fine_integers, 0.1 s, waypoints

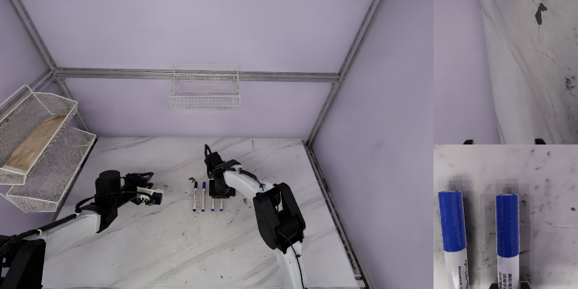R 421 -92 18, 21 2 -98, 1 -100 -2, 12. L 419 184 129, 77 -46 -45, -43 14 -89, 36. Camera -43 -49 823, 68 -3 -73, -1 -100 2
42050,-9159,1760,-31078,-51,-3247,1159,41922,18414,12919,-12537,19635,-12867,3591

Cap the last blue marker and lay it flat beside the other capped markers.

42112,-9532,1448,-31213,116,-3415,0,41904,18479,12849,-12456,19709,-12934,3640
